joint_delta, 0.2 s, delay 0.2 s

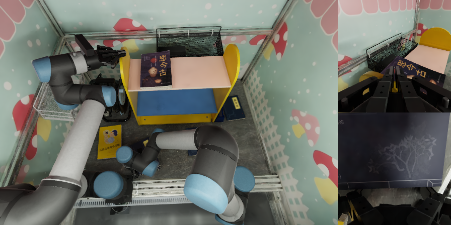R joints -117 -64 116 -142 -90 135, 116 229 7, 0 0 -100, -95 -31 0, 85. L joints -186 -106 114 -163 -135 19, 465 213 555, 56 -77 -29, -81 -58 -1, 4. Camera -103 46 1075, 48 -3 -88, -4 -100 1

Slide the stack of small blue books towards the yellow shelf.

R466419630449501225501 L501501503507501500499
